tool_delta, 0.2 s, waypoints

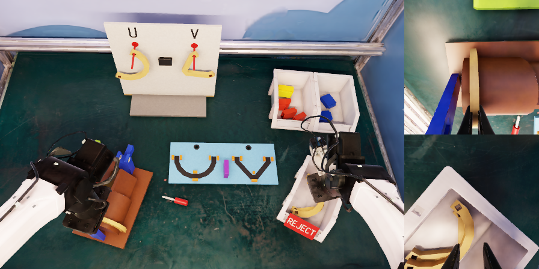R 340 792 289, 18 94 28, 95 -24 20, 25. L -218 777 201, 0 100 0, 28 0 96, 8. Camera 859, 3 88 48, 100 -3 0

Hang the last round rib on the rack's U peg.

R507501474501499501501 L497503453498501501492
